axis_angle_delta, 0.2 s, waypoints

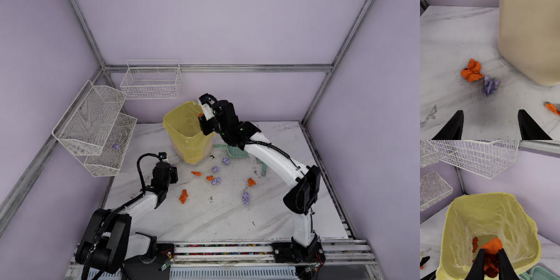R 449 87 339, 74 54 -41, 60 -80 3, 13. L 345 262 89, 80 6 -60, 7 -100 -1, 59. Camera -127 61 904, 63 -1 -78, -1 -100 0

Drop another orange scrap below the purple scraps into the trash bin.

right position: 2.7 2.3 1.8; rotation: 0.66 -0.70 0.28 8.5; gripper: 0.0
left position: 0.1 -0.1 -1.2; rotation: -0.01 0.70 0.71 1.5; gripper: 6.0
